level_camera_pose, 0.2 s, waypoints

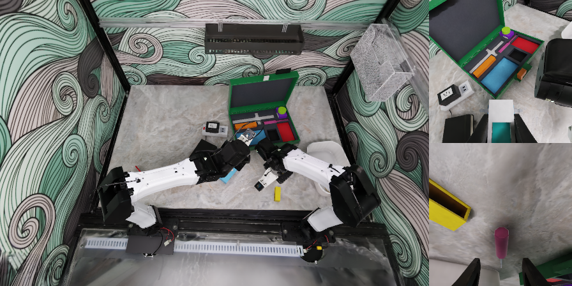R 262 905 380, 25 95 20, -62 0 78, 45. L 92 735 412, 44 55 71, 76 18 -62, 24. Camera 956, -1 86 51, 100 1 0
R565726345525595520438500578045 L523684353544555571576518438024

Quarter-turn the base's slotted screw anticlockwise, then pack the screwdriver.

R566726345526595520439500579044 L521681355532556577589511455011
